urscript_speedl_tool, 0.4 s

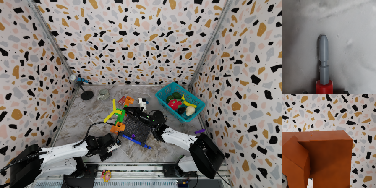R -79 572 367, -92 -23 33, -20 97 12, 16. L -209 873 213, 14 99 8, 51 -1 -86, 36. Camera 889, 1 76 64, 100 -1 0

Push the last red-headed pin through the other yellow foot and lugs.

speedl(in_tool([0.000, 0.000, 0.000, 0.00, 0.00, 0.00]), a=5) # right
rq_move(253) # right
speedl(in_tool([0.000, 0.000, 0.000, 0.00, 0.00, 0.00]), a=5) # left
rq_move(166) # left
